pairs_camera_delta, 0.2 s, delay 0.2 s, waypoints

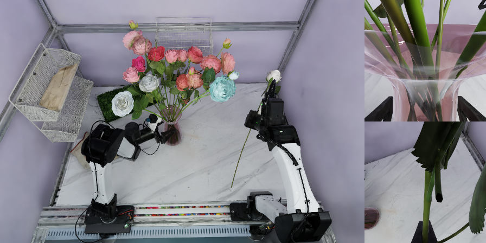R 285 -17 875, -1 -24 97, 95 30 8, 1. L -59 17 1029, 90 -36 25, 44 74 -51, 77. Camera 994, -1 -56 -83

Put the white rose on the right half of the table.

R: position x=+30 y=+0 z=+36 rotation rx=-5.0 ry=+1.0 rz=-2.8 grip=-1 | L: position x=+0 y=+0 z=+0 rotation rx=+0.0 ry=+0.2 rz=+0.2 grip=-7
